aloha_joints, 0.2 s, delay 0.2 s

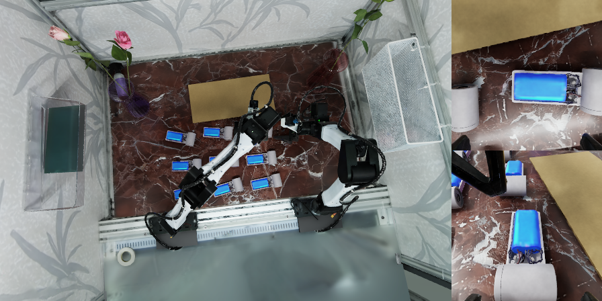R joints -4 112 51 -11 -64 -70, 347 -175 53, 19 89 -42, 98 -21 0, 75. L joints -50 128 115 -64 -13 -39, 341 -51 108, 30 -2 -95, -17 -99 -3, 84. Camera 108 72 1103, 16 -2 -99, -11 -99 0
[-0.881, 2.240, 2.014, -1.118, -0.229, -0.681, 0.89, -0.061, 1.949, 0.898, -0.193, -1.110, -1.219, 0.80]

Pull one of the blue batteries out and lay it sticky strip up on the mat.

[-0.880, 2.346, 2.107, -1.191, -0.141, -0.697, 0.90, -0.056, 1.958, 0.907, -0.215, -1.148, -1.227, 0.80]
